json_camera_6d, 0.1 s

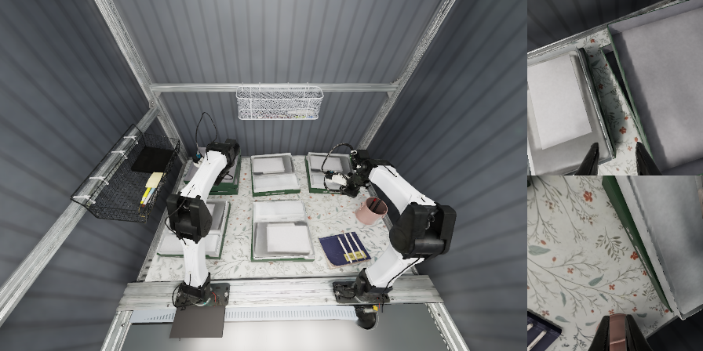R 383 78 788, -1 45 89, 53 -76 38, 12. L -239 18 763, -54 38 75, 36 -71 61, 29. Camera 798, -1 -63 -78
{"right": {"position": [0.383, 0.078, 0.788], "rotation": [-0.847, -0.478, 0.232, 0.532, -0.756, 0.381], "gripper": 0.012}, "left": {"position": [-0.239, 0.018, 0.763], "rotation": [-0.765, -0.597, -0.242, 0.358, -0.706, 0.611], "gripper": 0.029}}

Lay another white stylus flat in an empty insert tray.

{"right": {"position": [0.377, 0.143, 0.731], "rotation": [-0.627, -0.657, 0.419, 0.779, -0.547, 0.308], "gripper": 0.012}, "left": {"position": [-0.261, 0.004, 0.786], "rotation": [-0.774, -0.456, -0.441, 0.157, -0.811, 0.563], "gripper": 0.030}}
